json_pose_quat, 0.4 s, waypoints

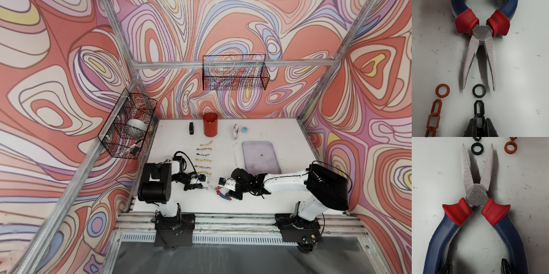R 149 27 18, 12 56 -82, 98 -21 0, 42. L 180 179 14, -11 -69 -71, -99 16 0, 9. Camera -154 115 880, 63 3 -78, 0 -100 -4
{"right": {"position": [0.149, 0.027, 0.018], "rotation": [0.187, -0.742, -0.600, -0.233], "gripper": 0.042}, "left": {"position": [0.180, 0.179, 0.014], "rotation": [0.290, 0.601, -0.703, 0.246], "gripper": 0.009}}

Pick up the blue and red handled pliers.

{"right": {"position": [0.151, 0.031, 0.056], "rotation": [0.198, -0.734, -0.594, -0.262], "gripper": 0.028}, "left": {"gripper": 0.006}}
